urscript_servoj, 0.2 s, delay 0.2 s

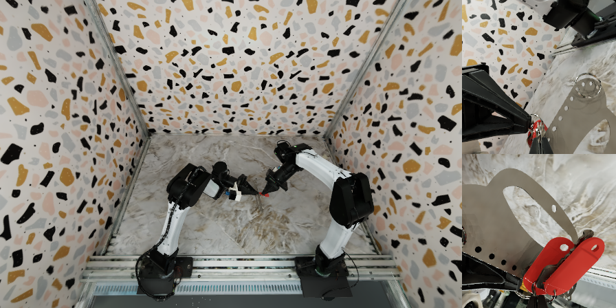R joints 20 104 83 -73 -40 42, 262 -91 140, -28 58 -77, -46 -78 -42, 2. L joints -32 129 59 74 86 52, 265 -53 123, -46 -89 1, -51 25 -82, 2. Camera -144 77 874, 64 -3 -76, -1 -100 3
servoj([0.3562, 1.8231, 1.4485, -1.2726, -0.6950, 0.7380]) # right
rq_move(249) # right
servoj([-0.5531, 2.2598, 1.0308, 1.2840, 1.5003, 0.9037]) # left
rq_move(250) # left

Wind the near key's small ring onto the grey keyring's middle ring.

servoj([0.3592, 1.8167, 1.4505, -1.2652, -0.7012, 0.7455]) # right
rq_move(255) # right
servoj([-0.5579, 2.2615, 1.0236, 1.2795, 1.4877, 0.9077]) # left
rq_move(255) # left
